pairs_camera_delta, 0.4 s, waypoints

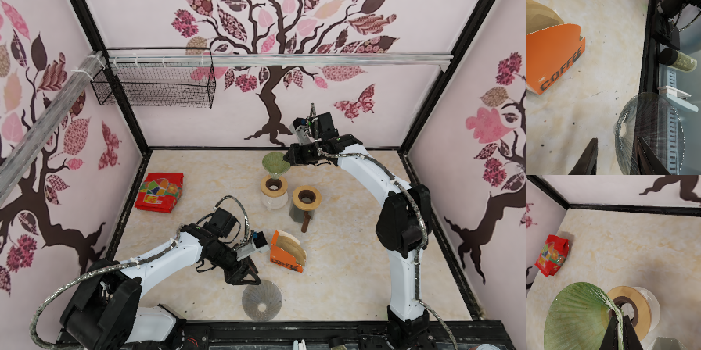R 83 -58 934, -60 10 79, 79 -5 61, 7. L -23 286 787, 70 59 39, 19 38 -91, 32. Camera 885, 0 -65 -76

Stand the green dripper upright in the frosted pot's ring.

R: position x=-1 y=+26 z=+38 rotation rx=-2.5 ry=+1.8 rz=-1.2 grip=-5 | L: position x=+4 y=+13 z=+8 rotation rx=-1.0 ry=-0.5 rz=+0.1 grip=-1
